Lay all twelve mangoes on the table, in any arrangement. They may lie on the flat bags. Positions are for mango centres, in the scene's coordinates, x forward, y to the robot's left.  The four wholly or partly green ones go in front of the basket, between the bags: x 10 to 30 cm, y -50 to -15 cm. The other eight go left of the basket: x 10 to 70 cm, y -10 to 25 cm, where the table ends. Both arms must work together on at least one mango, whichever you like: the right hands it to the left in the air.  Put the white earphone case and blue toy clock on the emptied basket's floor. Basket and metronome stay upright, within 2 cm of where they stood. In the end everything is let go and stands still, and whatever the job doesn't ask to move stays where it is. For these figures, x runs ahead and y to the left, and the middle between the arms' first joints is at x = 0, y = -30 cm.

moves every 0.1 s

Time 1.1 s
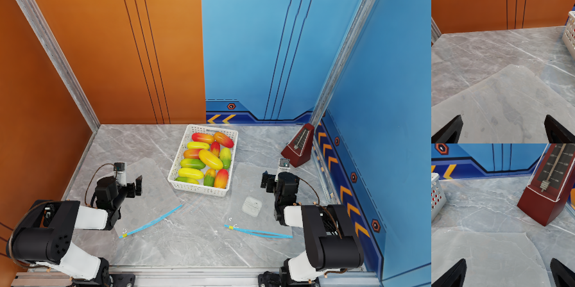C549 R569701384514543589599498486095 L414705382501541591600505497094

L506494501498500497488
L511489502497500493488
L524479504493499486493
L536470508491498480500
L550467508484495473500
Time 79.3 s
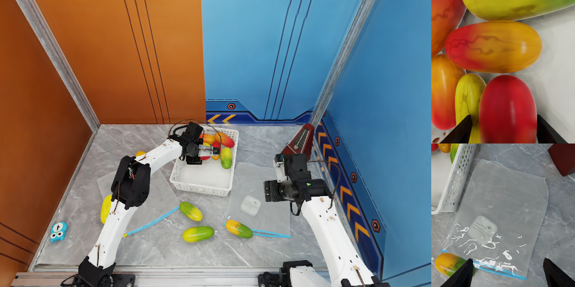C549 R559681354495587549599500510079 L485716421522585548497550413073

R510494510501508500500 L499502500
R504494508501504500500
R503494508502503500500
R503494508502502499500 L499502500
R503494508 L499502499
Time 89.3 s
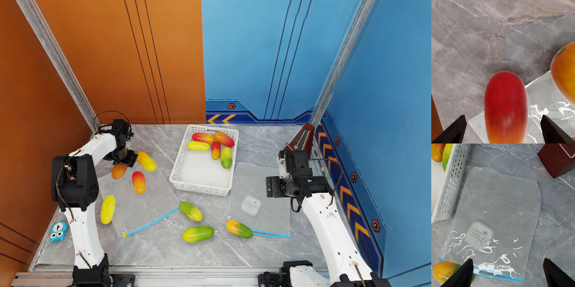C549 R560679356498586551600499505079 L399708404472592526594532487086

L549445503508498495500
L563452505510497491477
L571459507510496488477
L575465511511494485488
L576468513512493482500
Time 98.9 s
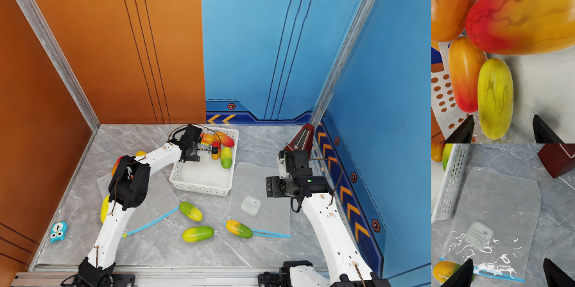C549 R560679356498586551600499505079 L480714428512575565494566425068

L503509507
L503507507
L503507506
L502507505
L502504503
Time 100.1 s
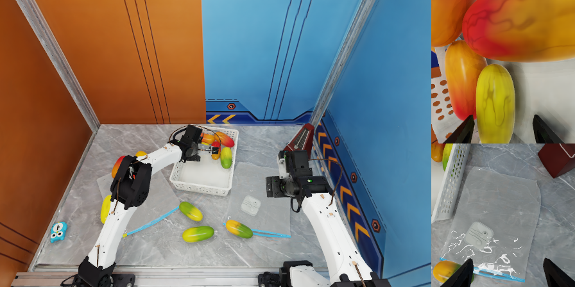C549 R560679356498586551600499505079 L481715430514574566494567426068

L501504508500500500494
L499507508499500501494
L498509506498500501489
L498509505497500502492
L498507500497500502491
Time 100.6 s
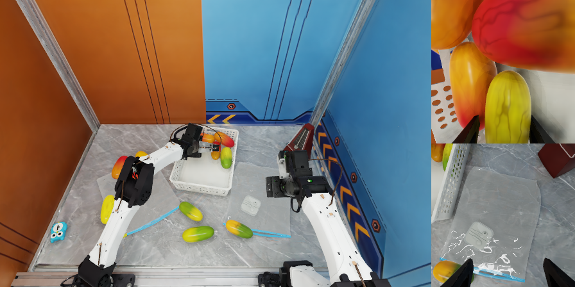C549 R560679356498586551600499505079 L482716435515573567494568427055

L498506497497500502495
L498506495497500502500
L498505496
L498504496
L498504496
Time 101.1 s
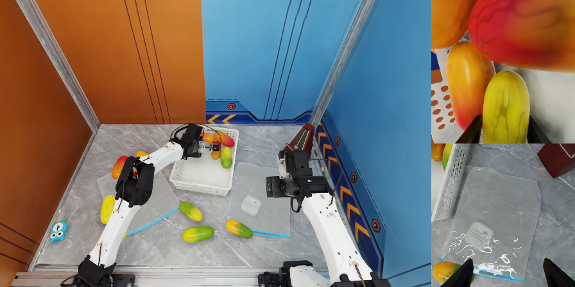C549 R560679356498586551600499505079 L482717435514573566494568427051

L498504496498500501484
L499503497498500501484
L499503498499500501490
L499502498499500500493
L500502498499500500493
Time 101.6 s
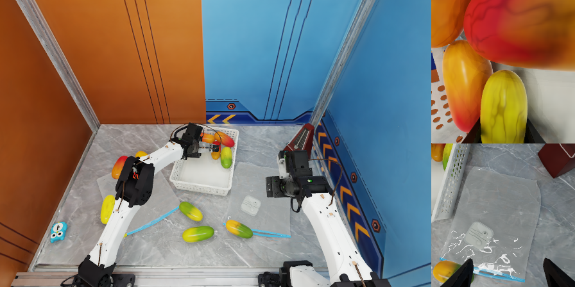C549 R560679356498586551600499505079 L482717435514574566493567426042

L499502499499500500493
L501491495
L503480492
R494500506499499499509 L506466486
R488500512497498497509 L509451481
R477500525496496494505 L512430475
R468496536497495491500 L518410473503499498490
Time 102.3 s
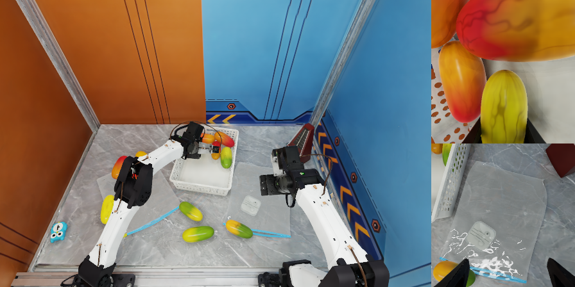C549 R555681360499589545599496510088 L482713429512579560491561421042

R460495546498497487500 L508399475505497496490
R458495550498499484500 L493400477505494496504
R457498552500502482500 L457430484501488496500
R460500551501505481500 L430461492499483497500
R463502548503507480500 L410489497496479498500
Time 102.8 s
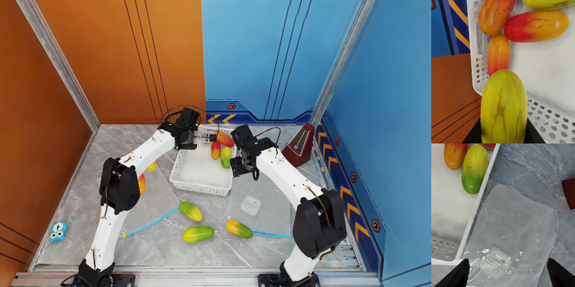C549 R534683381513590542596478517088 L474690422509579561498561421042

R465504546504507480500 L404503501495477498500
R468506543505508480500 L411501503497477497490
R470508541506508480500 L418494502499479495490
R474510537506508481500 L422486502502479495504
R476512533506507481500 L420482503503478495500
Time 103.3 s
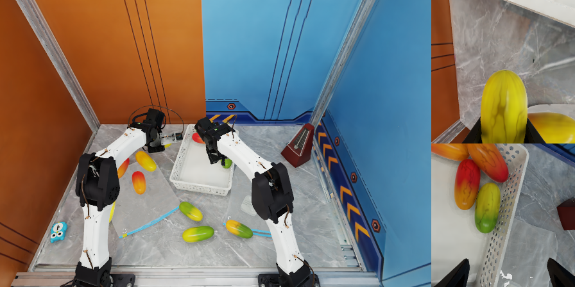C549 R516688400533582547590458511088 L435700422491586550523550417042

R481512527506507482500 L420482503502478494500
R485513522505506483500 L419485502501478494500
R494512511504505485500 L420489500500478494500
R501511502502504487500 L422490501500478495500
R505512496501504487500 L433496504500481495500
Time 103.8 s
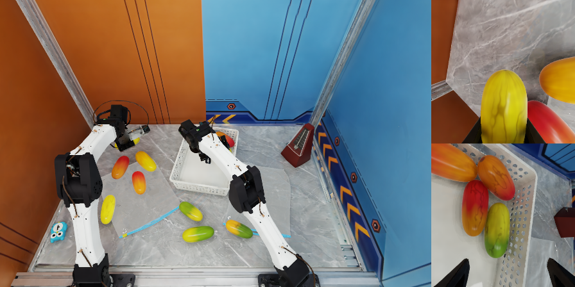C549 R509694409545574549584446504088 L399698422480588544550548427042

R502512499503503489500 L441507505498484496500
R501511500503502491500 L454522506497488496500
R501509498502502492500 L461529507497490496490
R502506498502501494500 L475529510499494497504
R502505499501501495500 L485525513501496498500
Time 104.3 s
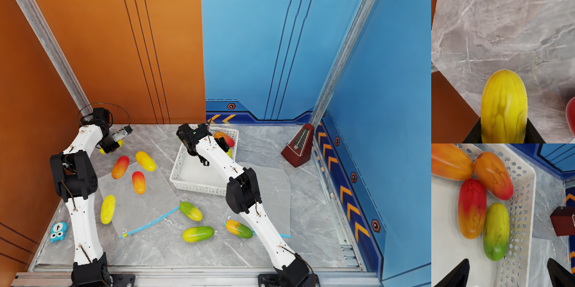C549 R509697409550571549581441502088 L380710424477591535562542433042

R502503498501501495500 L493518514503498499500
R500495500503501498500 L496511517505499499490
R500498499502500497500 L496506517506499499490
R501504498500500497500 L495502516506499500504
R501504498 L495498513506499500500
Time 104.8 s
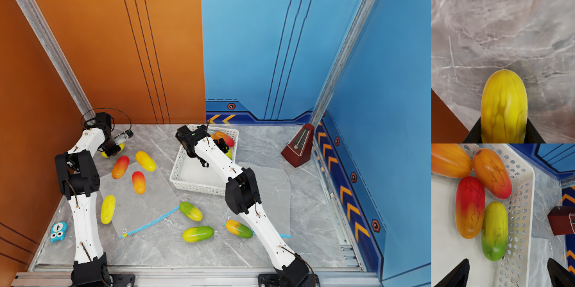C549 R509697409552569550579439501088 L379717426478591534562540433042

L496495511505499500500
L497495509504499500500
L498495508504499500500
L498495506504499500535
L498495506503499500535
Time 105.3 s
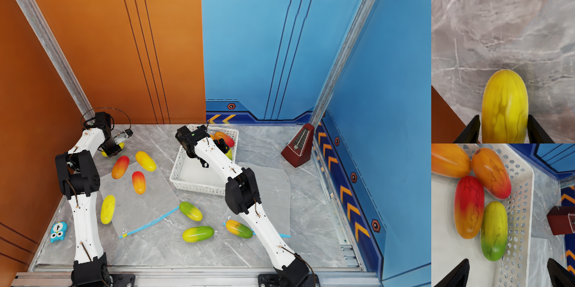C549 R509697409553568551579438500088 L378717427478591536562542434065

L498496505503499500520
L499497503
L499498502
hold
hold
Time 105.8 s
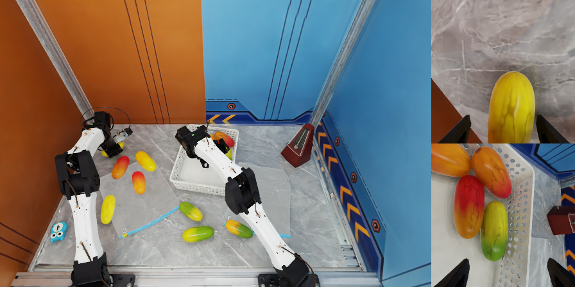C549 R509697409553568550579438500088 L378717429477590538563543435076

hold
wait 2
R501501501499499500475 L503489496
R501503501499498500475 L506478493
R503515504497496500486 L510464487
R503522506497493501500 L514451482
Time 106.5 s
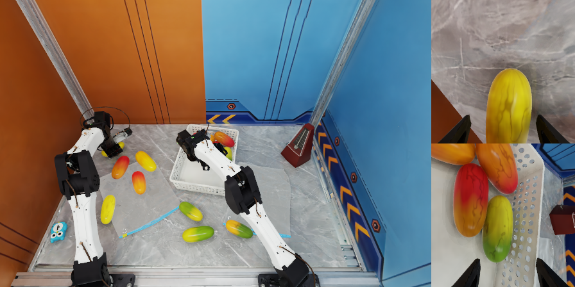C549 R510703407555568548576436505063 L378715427478590537564542435076

R503523514499493503500 L515444481
R503521522501493505500 L516446481
R502515528503495506500 L515465484
R502511526503496505500 L512484486497501500500
R501510520502497504500 L509496488496501500500
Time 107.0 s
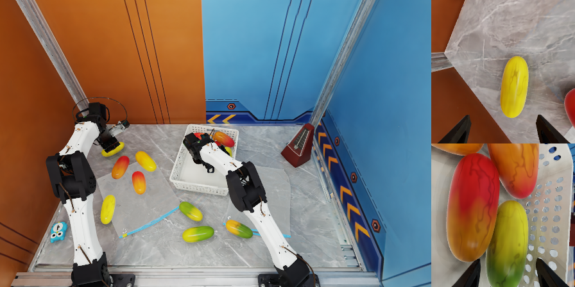C549 R513712413551569551577437509063 L380700424478589540564544437076

R502515513501498503500 L507497490496501500500
R505516508 L506496492497501501500
R509515506 L506496493
R507507506 L505495495
R503500506 L505494496
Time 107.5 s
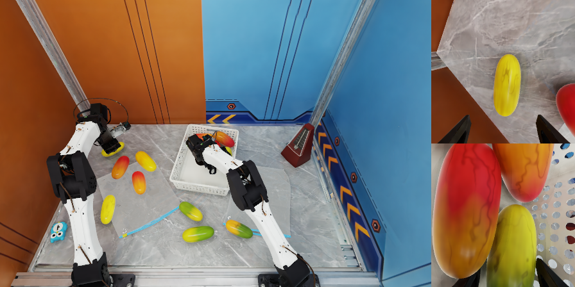C549 R515716415551569552577437509063 L382702422478590537564542435076

R502500504 L502493498
R501500503 L499492499
R501500503 L498494500
R501500503 L498497501
R501500502
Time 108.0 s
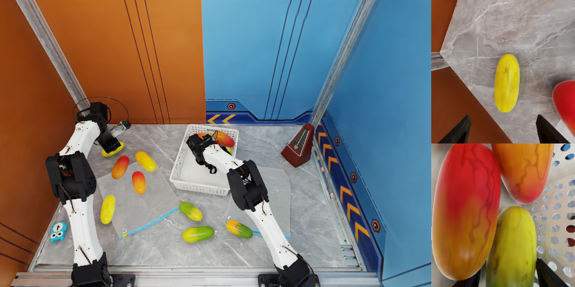C549 R515716415550569552577437509063 L383699422478590538563543435076

R501500502 L499502501
L499502501
L499502501
L499502501
L499502501
L499502501
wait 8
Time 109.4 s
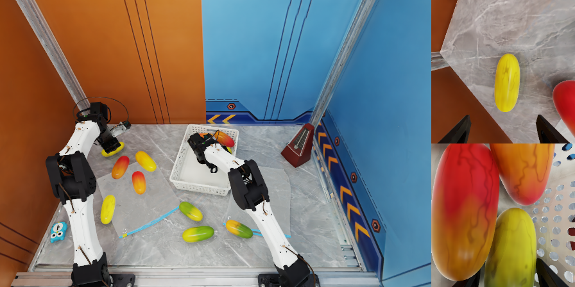C549 R516716416549570552578439510063 L382699422478590538563543435076

R500500500500500499478
R500500500500500499478
R499500500499500500488
R499500500500500500492
R499500500500500500492
R499500500500500500492
R496492495
R494484491
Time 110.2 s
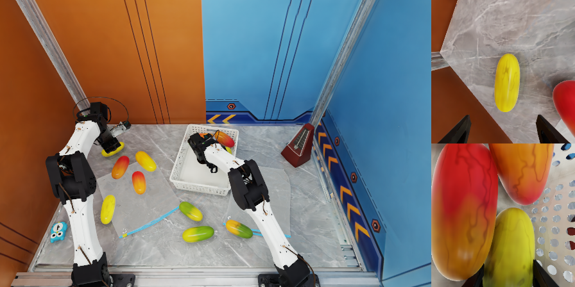C549 R516716416549570551578438510050 L382699422478590538563543435076

R490472485
R488461480
R483447474
R481438471503500502490
R481434468503501502490
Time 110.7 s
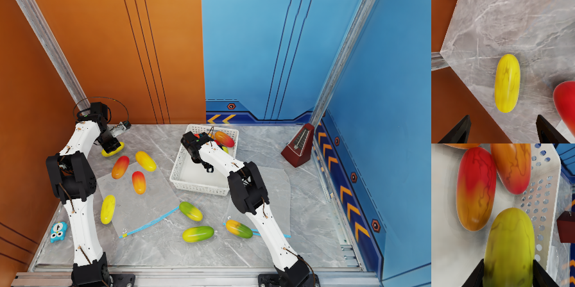C549 R510704407549571551578438512050 L382700422478590538563543435076

R484435466
R489446469
R495457471500502498490
R502474479499502497490
R505486487499502497490
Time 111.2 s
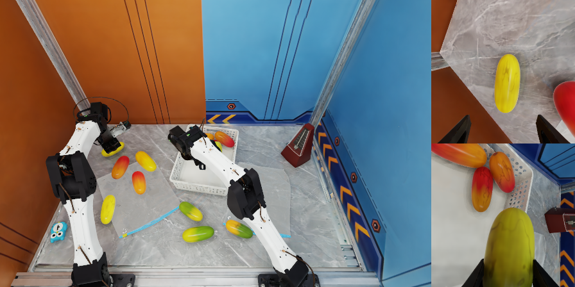C549 R504687398546572552579440511050 L382700422478590538563543435076

R506493493499502497490
R505493497
R503495499
R503499499
R502499500
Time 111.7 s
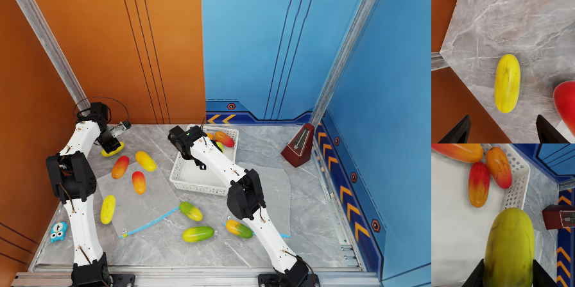C549 R505685397548572551579440511050 L382700422478590538563543435076

R502499501
hold
hold
hold
hold
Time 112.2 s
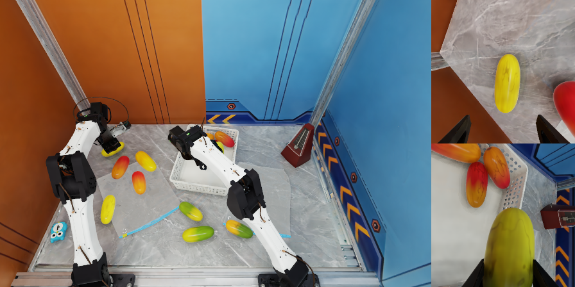C549 R505685397548571551578439510050 L382700422478590538563543435076

hold
R500502500
R500502500
R499503500
R495498493500499502490
R490493487501498504490
R481489472502497509490
R470479460504495515490
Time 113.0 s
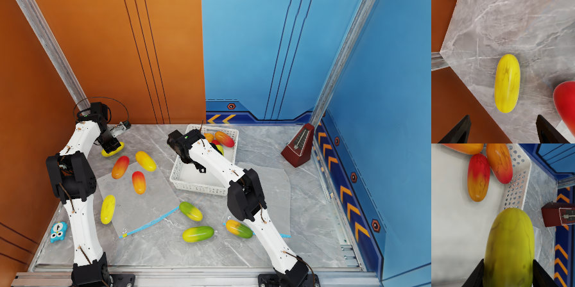C549 R504687393549571551578438512050 L382700422478590538563543435076

R456474446506493523490
R448475439506492529490
R445486436503492531490
R444495436500492532490
R443505436497492532490
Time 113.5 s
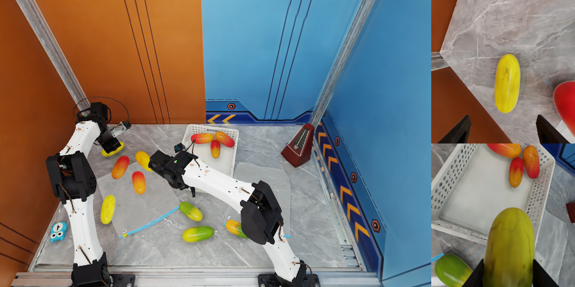C549 R487681367522578558589459521050 L382700422478590538563543435076

R443510435495492531490
R444519437494492530490
R445527440493493530490
R453534452492495526490
R458537463493496524490
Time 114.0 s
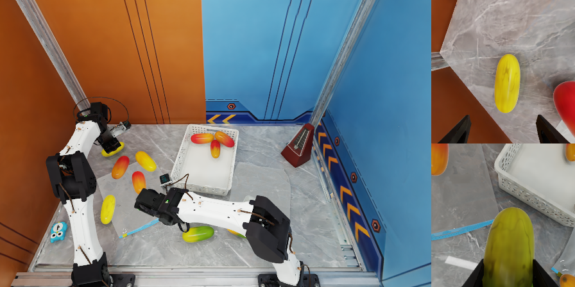C549 R471694342496585553593484533050 L382700422478590538563543435076

R464537477494497520490
R469538486496498517490
R474532495497498514490
R478533499498498510490
R484531500497498507490
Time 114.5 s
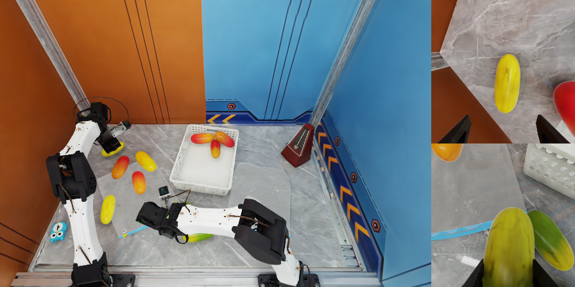C549 R464708339485585551594496534050 L382700422478590538563543435076

R487527500498498505490
R489522499498498505490
R491519499498498504490
R493515498498498503490
R495511498497498503490
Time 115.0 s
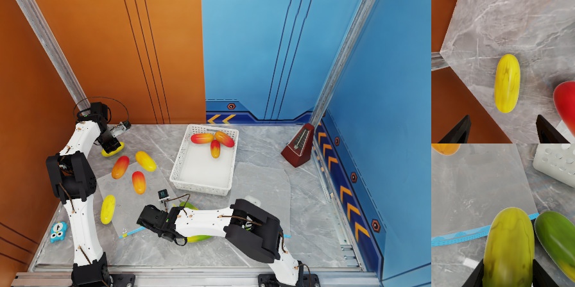C549 R462713340483584551594499534050 L382700422478590538563543435076

R496509497497498502490
R498508497497498502490
R498508497497498501533
R498508497497498501533
R499507497498498501521
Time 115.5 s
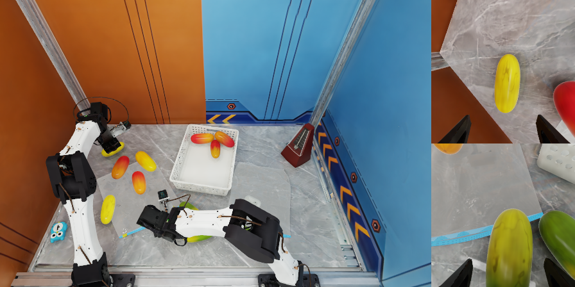C549 R461714339481584550594501535081 L382700422478590538563543435076

R500506498
R501505499
hold
hold
hold
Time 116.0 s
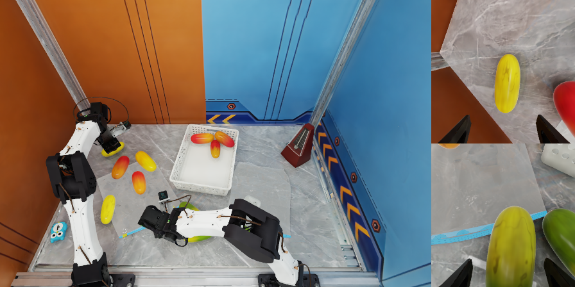C549 R461715339480585549593502536081 L382700422478590538563543435076

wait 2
R502490498 L509496499502499499500
R503480497 L519491499503498498500
R504462494 L536484498505495495500
R504442492 L553476496507493493500
R518426495500499502500 L568466495510490491500
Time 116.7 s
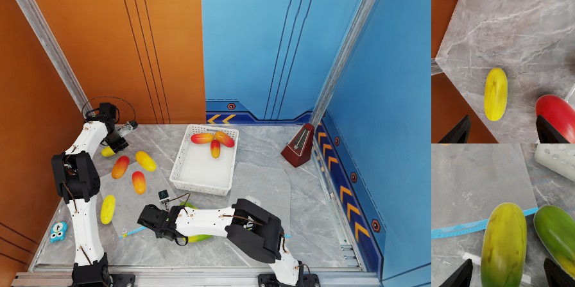C549 R463710338483586548593498536081 L393700423481590539566541438076

R536420499500498503500 L575458494513487489500
R560436504498497501500 L577456494514485487500
R577458510497496497500 L576460493514484486500
R585479511496496495500 L574467492513483484500
R582486509496495495500 L574472492512482483500
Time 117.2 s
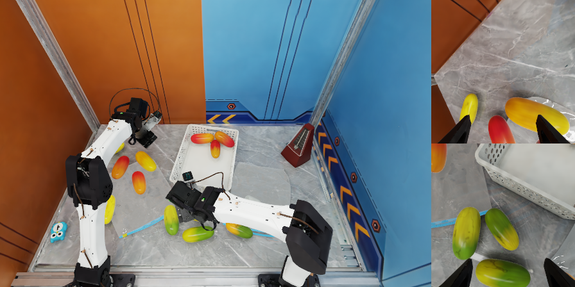C549 R488691344482587546594500535081 L427689422489586550578538451076

R577484507497496497500 L574476493511481481500
R574481508499497499500 L575476495511481480500
R573480508499500500500 L576479498512481478500
R573483508499502500500 L576488500511481478500
R573484508500504500500 L576507500507481478500
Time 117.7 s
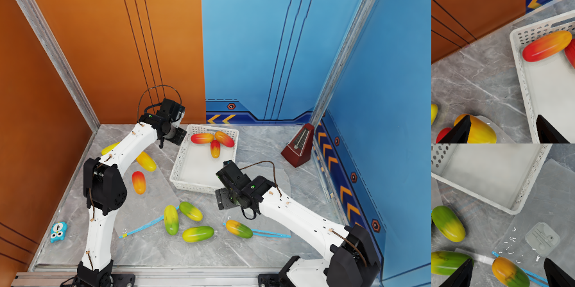C549 R521686351487588546596500527081 L461682420501580559592523469076

R573486507500505500500 L576519501505481477500
R572486506501507500500 L573528502504481477500
R570485506501508500500 L570530502505481477500
R560486505501507500500 L561528505505482479500
R552486504502506500500 L554527506505483480500
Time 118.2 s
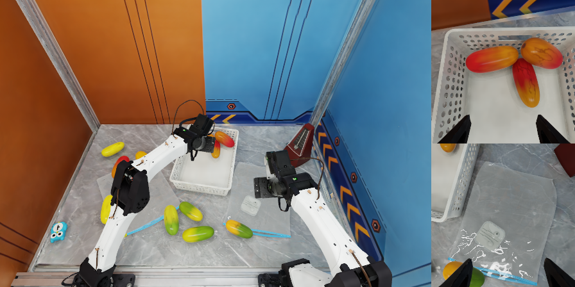C549 R553683357498588548600498507081 L492696419510578562599499484076

R536485503503503501500 L539520507505486484500
R525483503504501501500 L527515507504488487500
R510482502504498501500 L514505507504491492500
R500482502505497501500 L506498507504493495500
R495484502505497502500 L501495506504495497500
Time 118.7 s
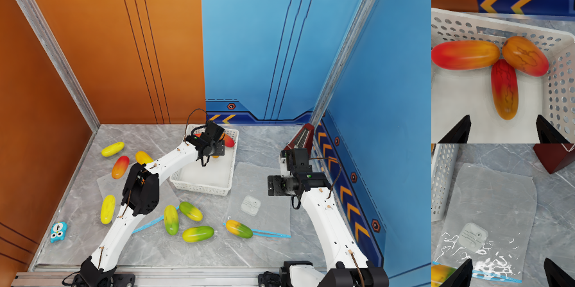C549 R563682358501588547600498503081 L501702420513575564599488494076

R495486501504497502500 L500496504503497498500
R496485501504498502500 L500497503503497499500
R496486501504498502500 L499498502502498500500
R497487501504499501500
R498491500503500501500
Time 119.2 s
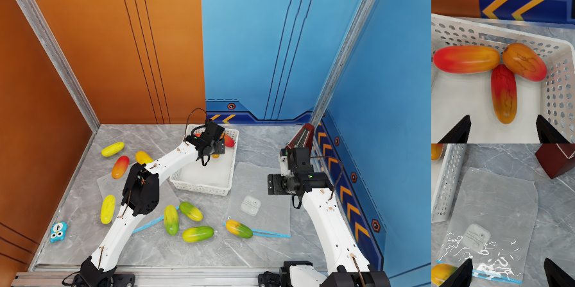C549 R562679358499587550600499505081 L501701421513574567599486496076

R499495500
L500501498
L500502498
L500501498
hold
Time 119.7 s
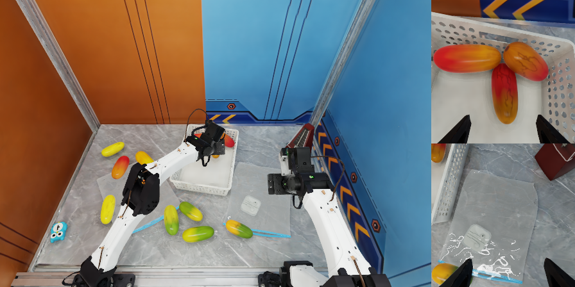C549 R562678358498586551600499505081 L501702421512574567599487496076

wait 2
L501507506500499499500
L502515513
L504526518499499498500
L505537521
L504539516
